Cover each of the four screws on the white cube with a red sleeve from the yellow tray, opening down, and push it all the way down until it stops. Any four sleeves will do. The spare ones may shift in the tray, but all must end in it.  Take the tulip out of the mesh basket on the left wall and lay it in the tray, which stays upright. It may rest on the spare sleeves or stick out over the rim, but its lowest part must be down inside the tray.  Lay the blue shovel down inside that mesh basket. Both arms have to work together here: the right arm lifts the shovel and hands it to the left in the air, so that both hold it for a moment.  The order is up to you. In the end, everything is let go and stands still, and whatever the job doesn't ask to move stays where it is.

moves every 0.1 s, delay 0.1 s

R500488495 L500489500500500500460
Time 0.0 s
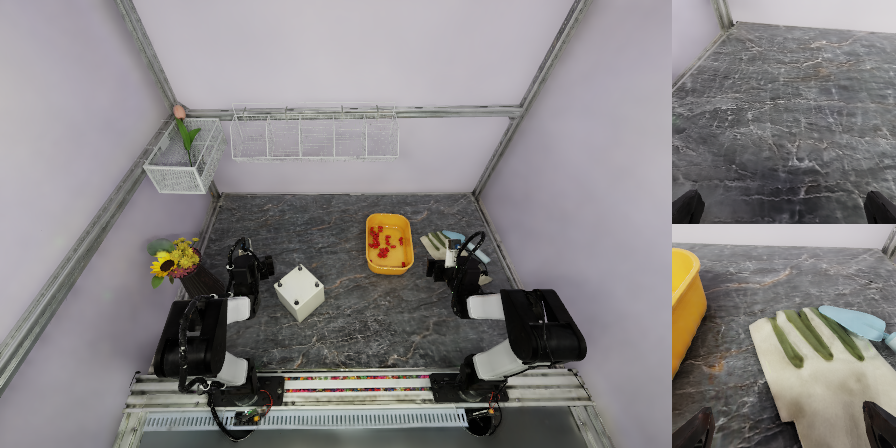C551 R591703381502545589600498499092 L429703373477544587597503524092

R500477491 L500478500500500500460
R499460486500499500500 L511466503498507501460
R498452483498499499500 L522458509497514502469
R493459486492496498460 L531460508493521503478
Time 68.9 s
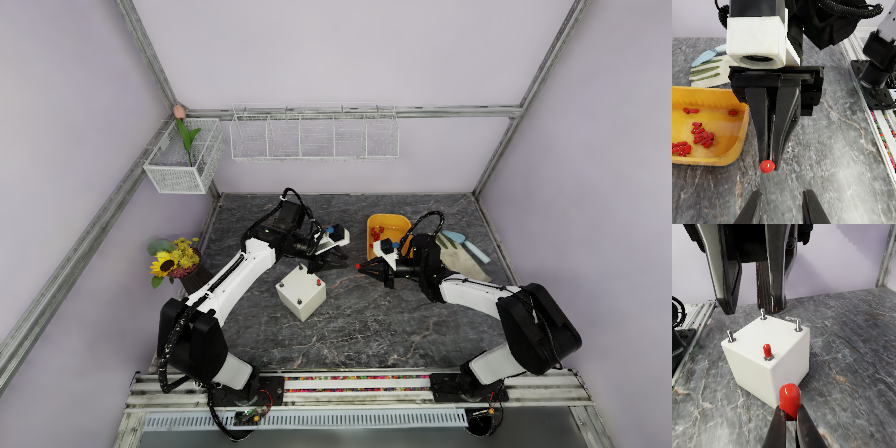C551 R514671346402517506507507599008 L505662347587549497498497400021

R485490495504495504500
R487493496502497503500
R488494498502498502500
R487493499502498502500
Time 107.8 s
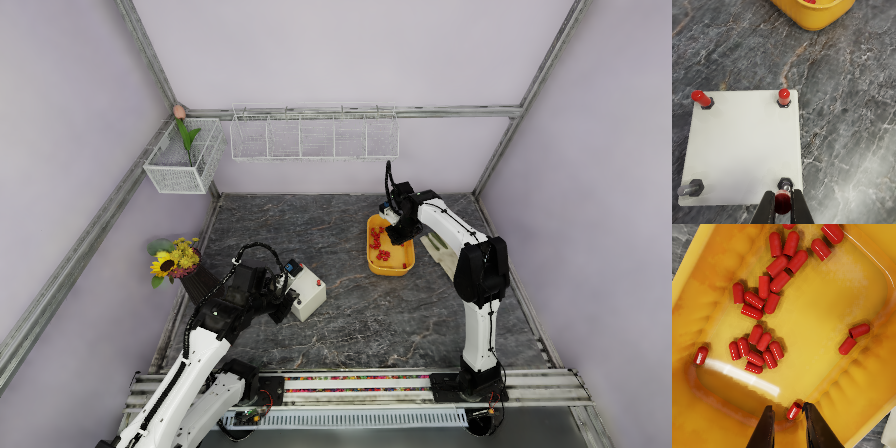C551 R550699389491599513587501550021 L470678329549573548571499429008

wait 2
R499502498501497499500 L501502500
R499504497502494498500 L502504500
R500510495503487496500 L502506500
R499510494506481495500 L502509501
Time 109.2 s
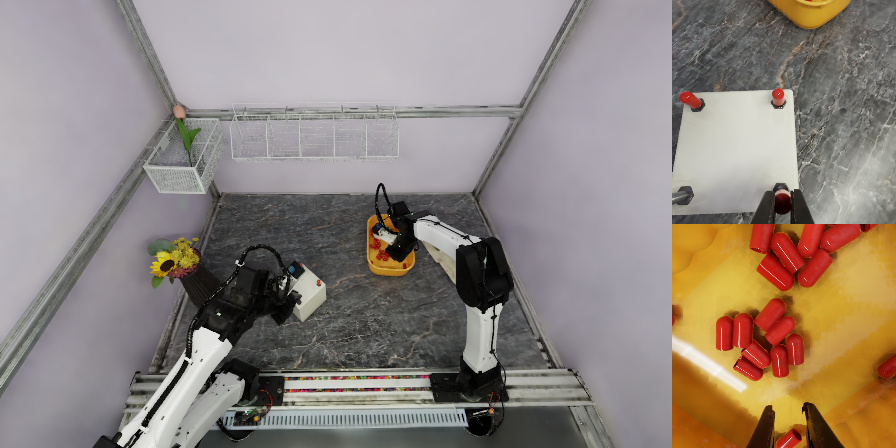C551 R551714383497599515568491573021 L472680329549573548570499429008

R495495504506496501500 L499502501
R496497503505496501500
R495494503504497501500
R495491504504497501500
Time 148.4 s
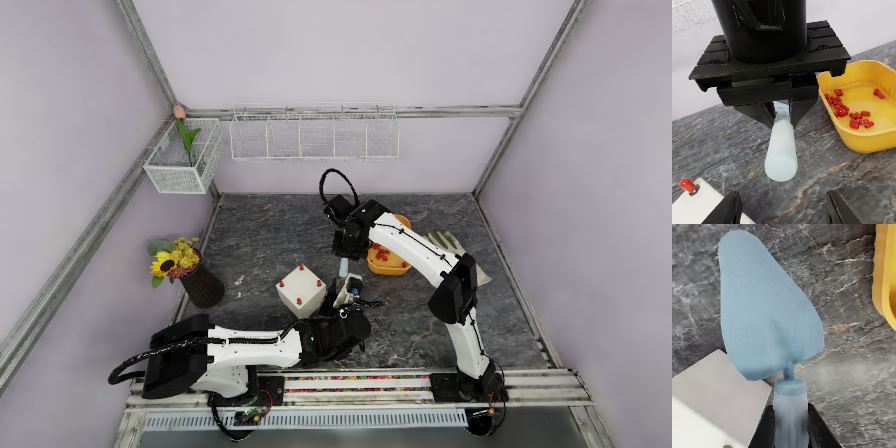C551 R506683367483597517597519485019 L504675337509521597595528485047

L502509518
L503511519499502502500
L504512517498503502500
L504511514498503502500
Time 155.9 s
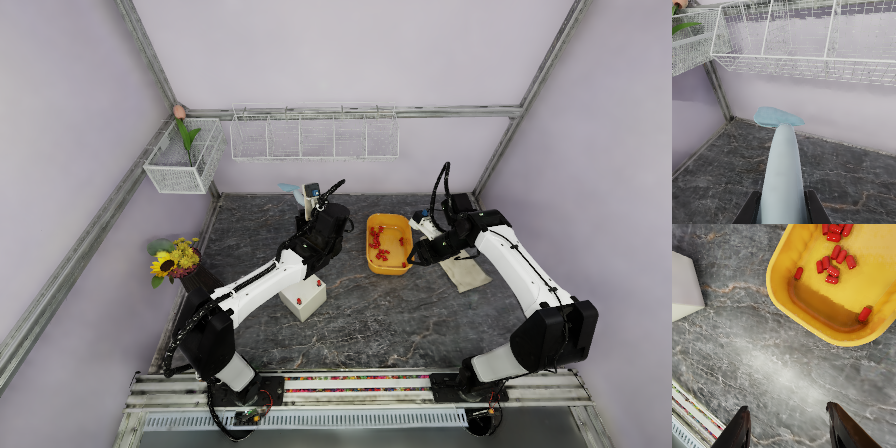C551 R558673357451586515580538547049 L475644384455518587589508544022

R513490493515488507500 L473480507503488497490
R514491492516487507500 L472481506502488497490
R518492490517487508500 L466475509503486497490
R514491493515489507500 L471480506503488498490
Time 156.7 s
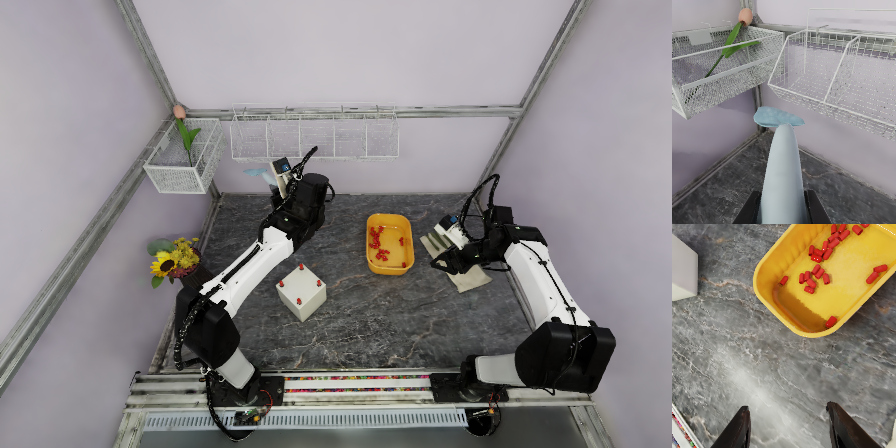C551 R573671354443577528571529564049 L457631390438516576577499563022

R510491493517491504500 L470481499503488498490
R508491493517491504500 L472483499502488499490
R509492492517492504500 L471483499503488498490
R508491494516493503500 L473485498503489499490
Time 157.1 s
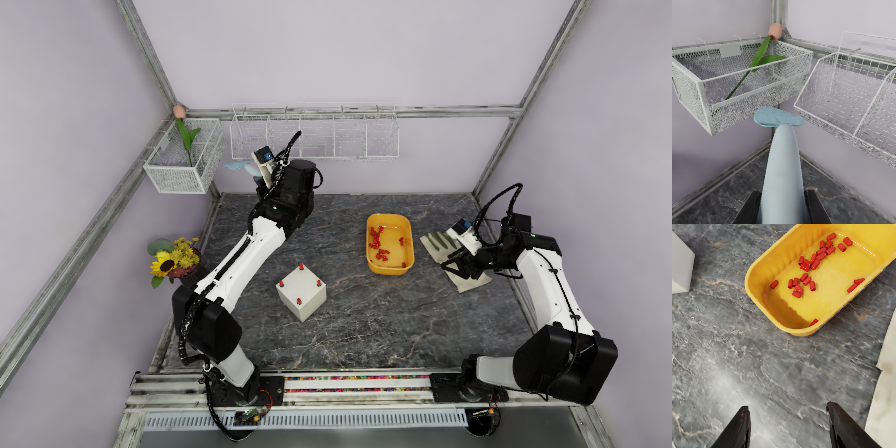C551 R579671353441572536568521570049 L448625391430515570570494571022

R502491495513493503500 L481490498502491499490
R503491494513493504500 L490494499501494500490
R504492494513493504500 L496498499500496500490
R504492493512494504500 L498500499
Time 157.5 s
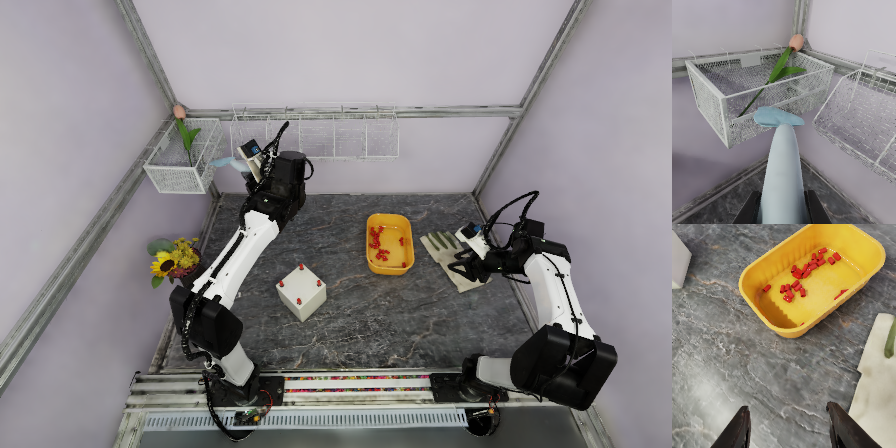C551 R583670353440568541566513574049 L443622390427515566566493575022

R501492493511494504500
R500492493510495504500 L499498499
R500493493509495504500 L499498499
R500494493508495504500 L499498499
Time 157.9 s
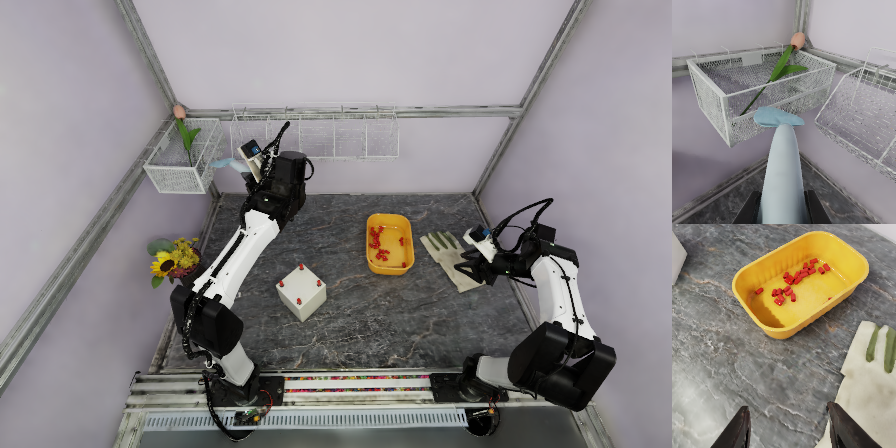C551 R587670353439565546564505577049 L443622390426515565565493576022

R498494493507496505500
R495495493505496505500
R492496493503497506500
R491496493501497506500
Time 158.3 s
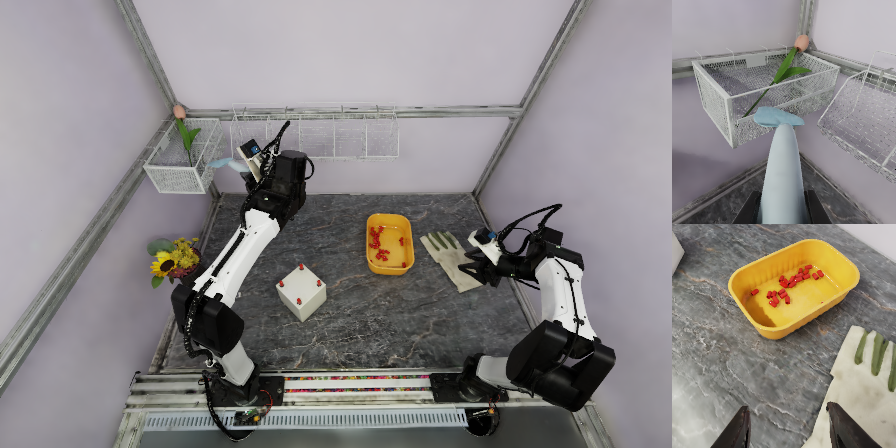C551 R588669352439563548562500579049 L443622390425515564564493577022

R491496493500498506500
R492496494500499506500
R493497495500499505500
R495497496500499503500
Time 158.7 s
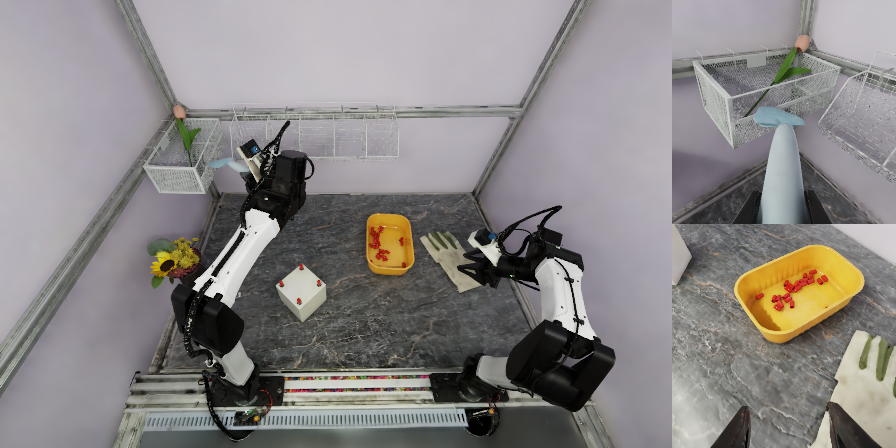C551 R587669351436560547561502579049 L443622390425515564564493577022

R497497498
R499498499
hold
hold
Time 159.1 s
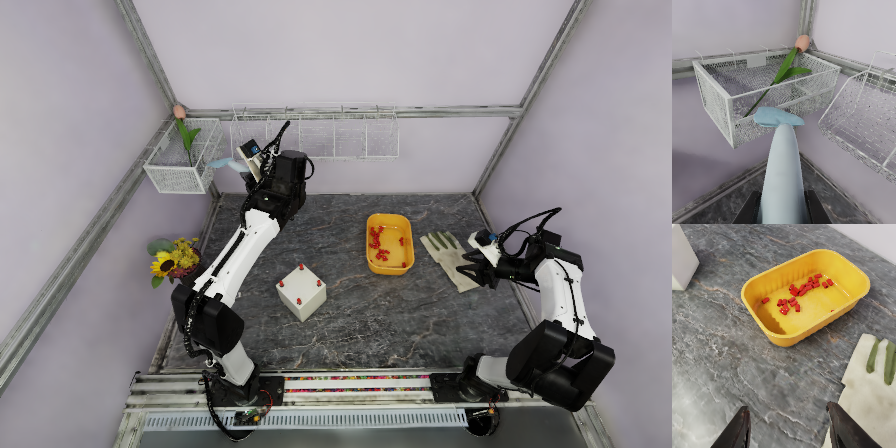C551 R586668351435559547560503580049 L443622390425515564564493577022

hold
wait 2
L497502504501500501490
L493504508503500501490
L487508515505499502490
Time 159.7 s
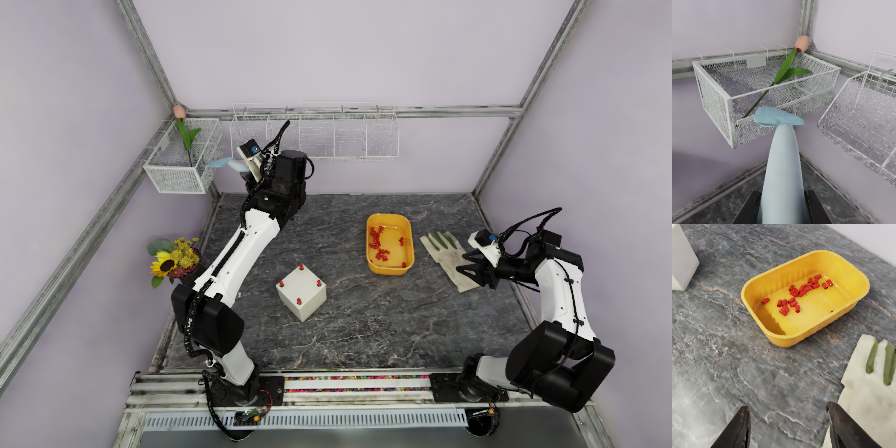C551 R586668350435559547560503580049 L442622391425514564564491577022

L482513520505499502490
L480509524507499501490
L481506527508500499490
L484503527507500496490
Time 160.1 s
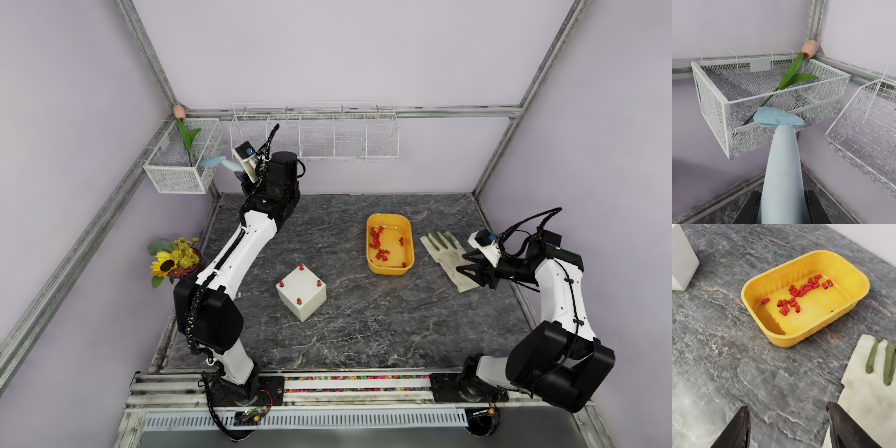C551 R586668350435559547560503580049 L435625397421510561560488579022

L486501524505501494490
L489497521505502493490
L493496512504502494490
L494499509503502495490
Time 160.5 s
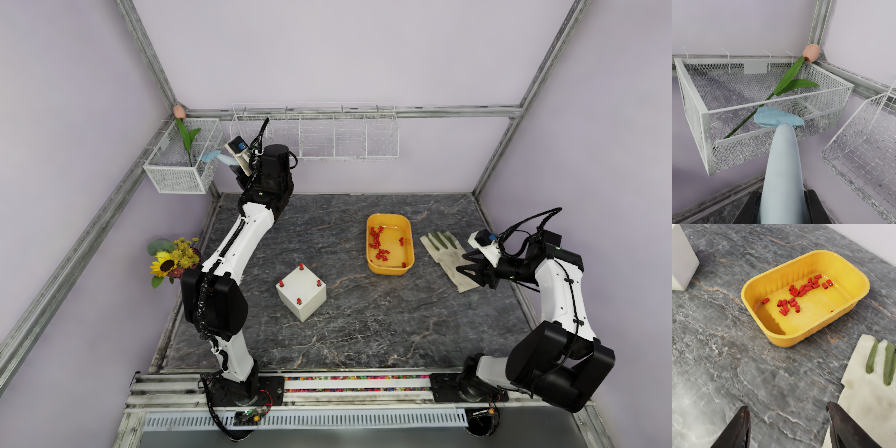C551 R586668350435559547560503580049 L431625403421510560558481579022

L496503510501502495490
L495504511501502495490
L494504511500501495490
L494503509500501495490
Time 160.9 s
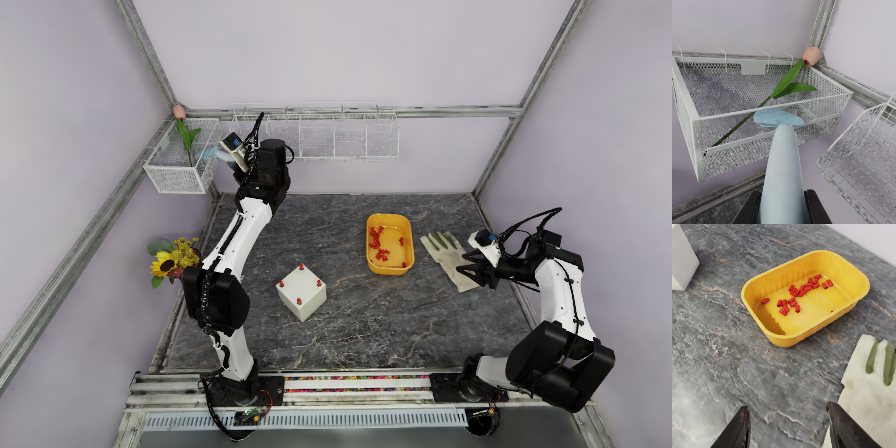C551 R586668350435559547560503580049 L429624406421512560557478579022

L494503509500501495490
L495504508500502496490
L497505506500502497490
L499505504
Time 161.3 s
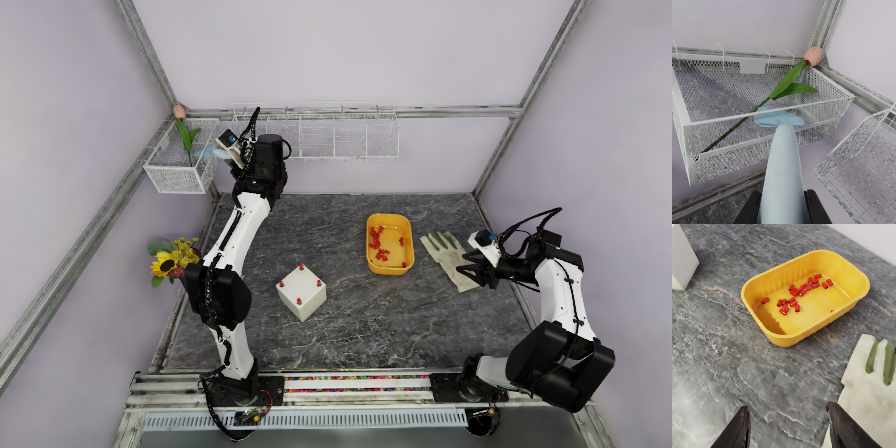C551 R586668350435559547560503580049 L428624407421514559555475579022

L500504504
L500503503
L500502503
L500502503
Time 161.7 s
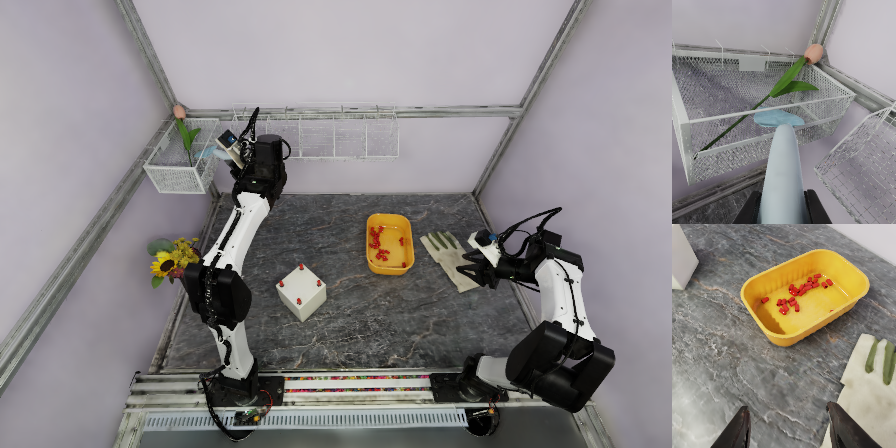C551 R586668351435560547560503580049 L428624408421515560556475579022

L500502502
L500502502
hold
hold
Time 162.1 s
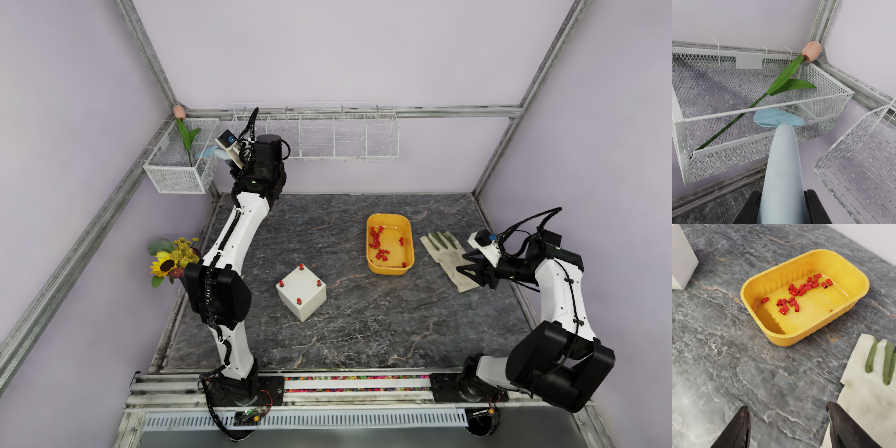C551 R586668351435560547560503580049 L428625408422515561556474578022

hold
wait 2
L497500502500499499490
L495500505501498497490
L491500509502498494490
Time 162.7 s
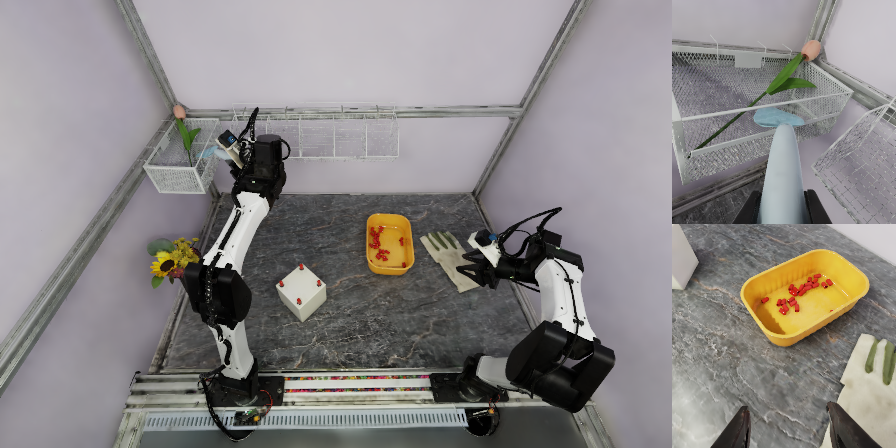C551 R586668351435560547560503580049 L427625409422516560556473579022

L488502511502497492490
L486505512503498491490
L486508511502498491490
L487512511502498491490
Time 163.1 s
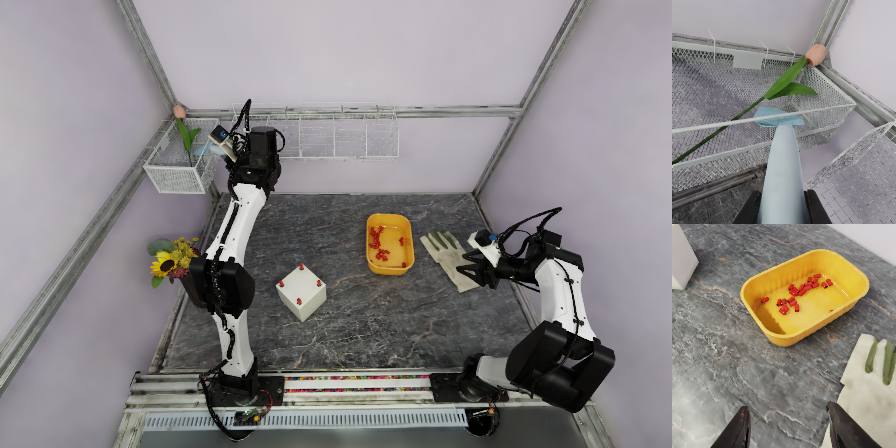C551 R586668351435560547560503580049 L423624414421520559550465579022

L487511512503498492490
L487511511504499493490
L486510511504499494490
L486507511504499495490
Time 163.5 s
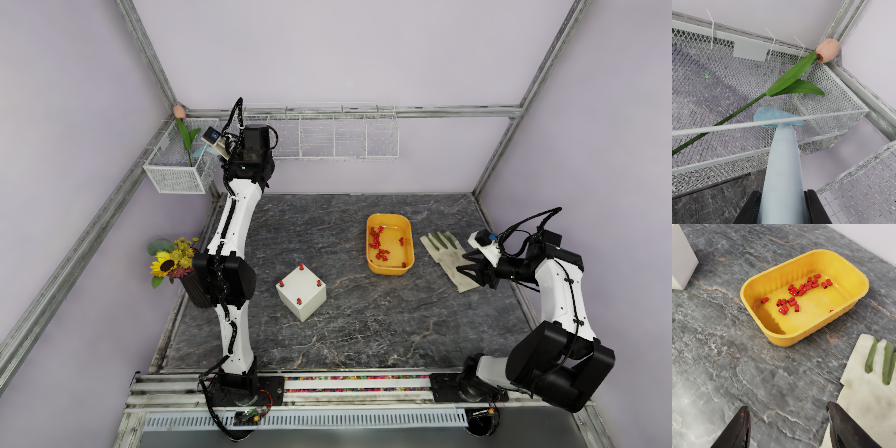C551 R586668351435560547560503580049 L418627418422524557545459579022

L486505513505499496490
L487506512504498497490
L487506512503498499490
L490504508501497503490
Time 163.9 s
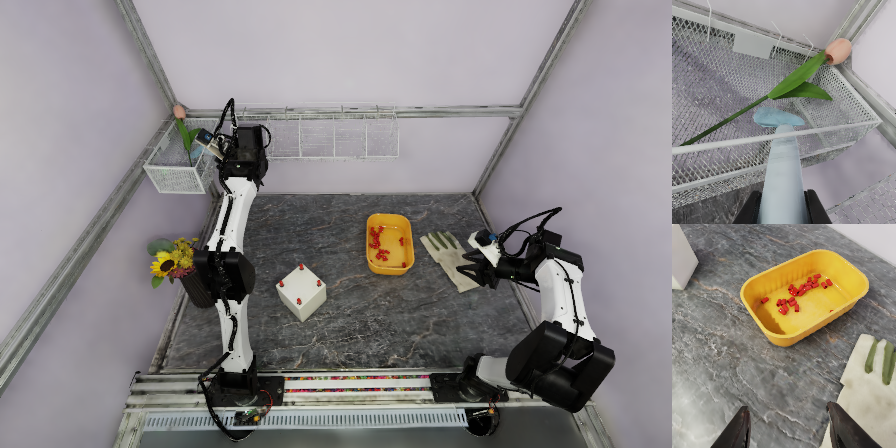C551 R586668351435560547560503580049 L413630422421524556542454579022

L492503504499496506490
L496500500495495511490
L497501497491494515490
L498502495488495518490
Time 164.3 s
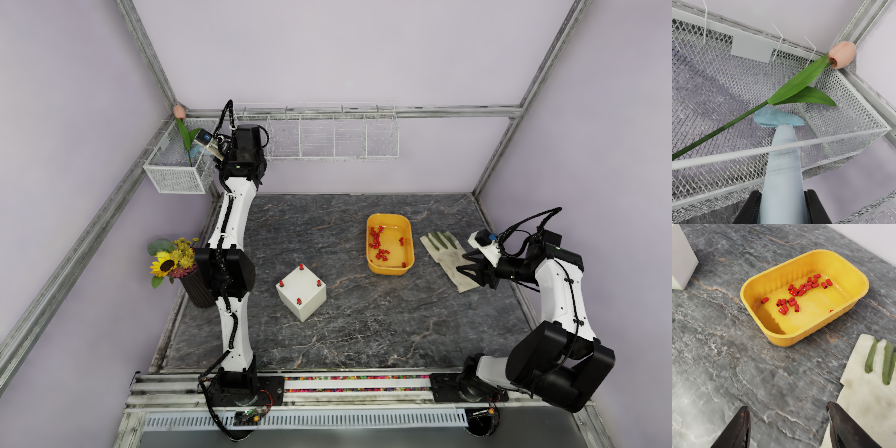C551 R586668351435560547560503580049 L411631423418521553542459581022

L499499493487496520490
L501495491487498521490
L504494490487500522490
L505494491487500523490
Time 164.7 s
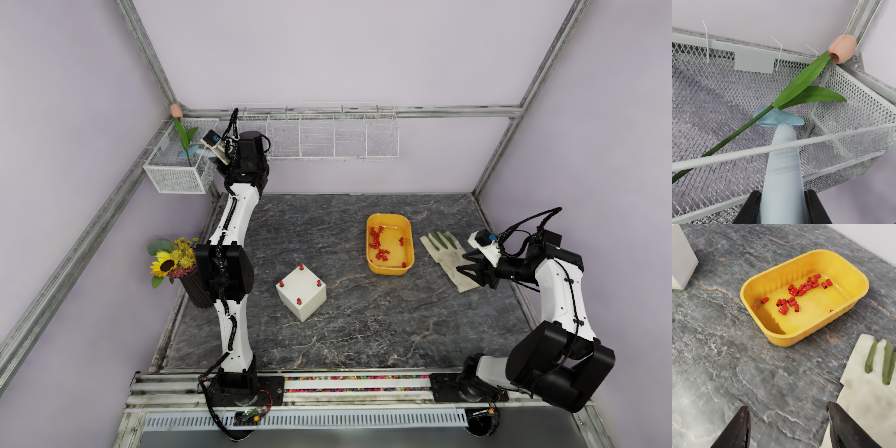C551 R586668351435560547560503580049 L409633422414510550547476585022

L505494491487500523490
L504495492487499523490
L503495492487499523490
L502495492484499521490
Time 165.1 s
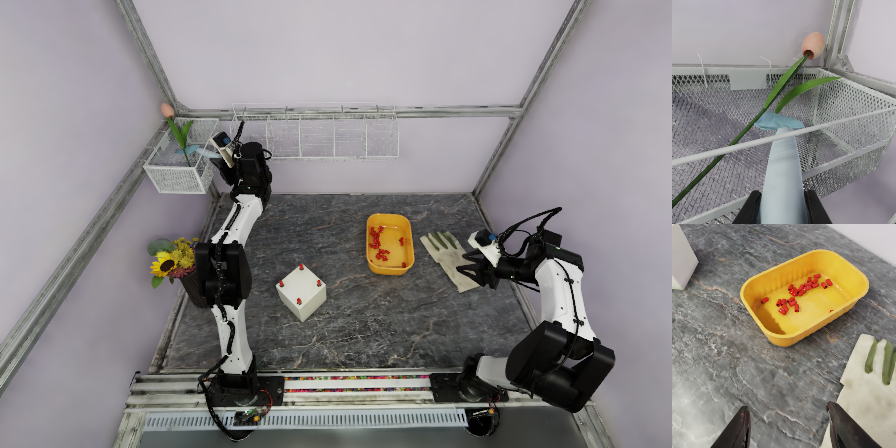C551 R586668351435560547560503580049 L410634421414497551552494585023

L503495493483499520490
L503494493481498518490
L502494493480498517490
L502494493479498516490
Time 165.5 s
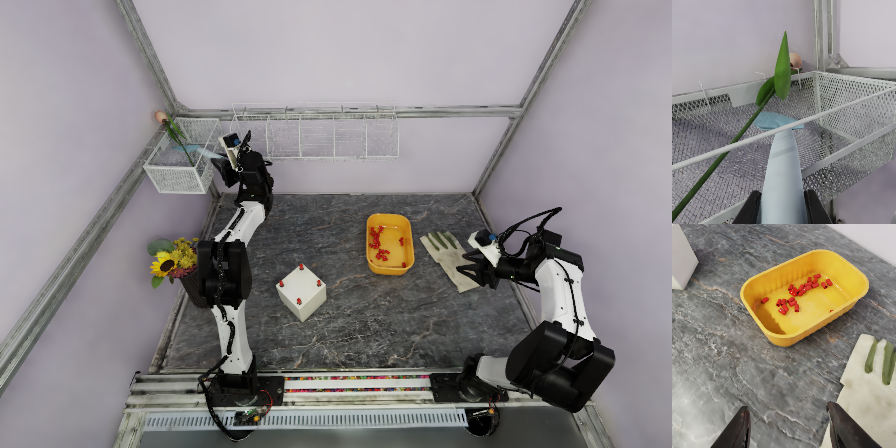C551 R586668351435560547560503580049 L410634420415491552550517585023

L501493493480498516490
L501493493480499515490
L501493493479499515490
L501493493479499514490
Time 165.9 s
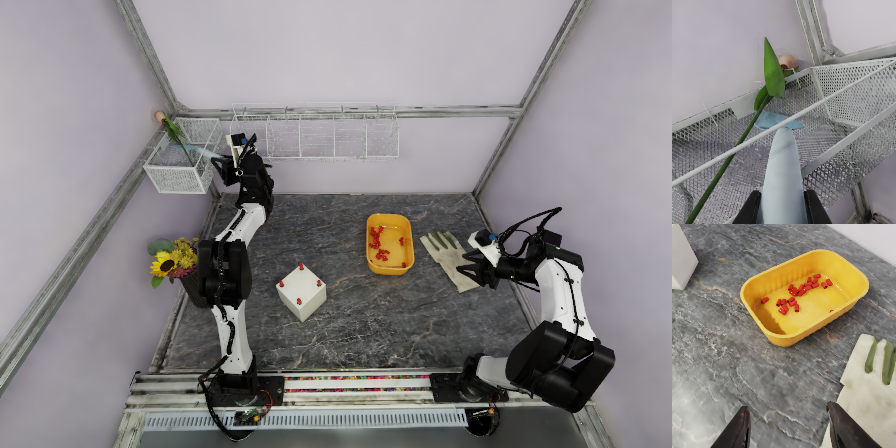C551 R586668351435560547560503580049 L409634420416488552545539581023

L501493492479498514490
L501493492479498515490
L500493491479498515490
L500493491479498515490
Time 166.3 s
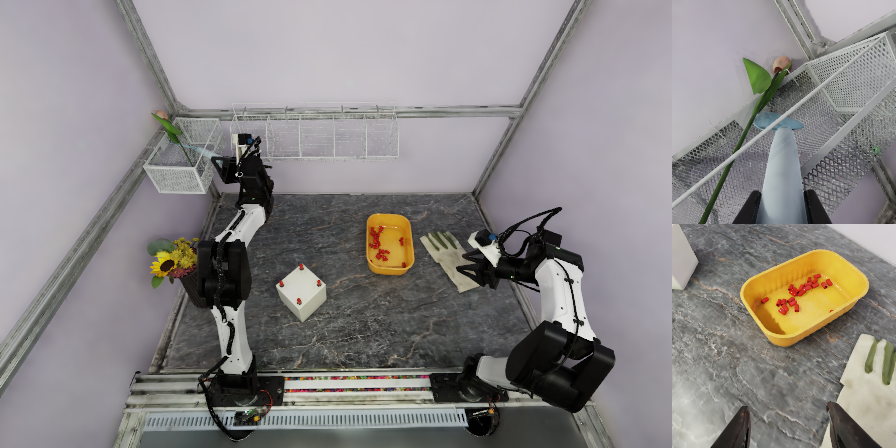C551 R586668351435560547560503580049 L409634419416488553537559572023

L500493491479498515490
L500493491480498516490
L499494491481497516490
L499494492482497517490
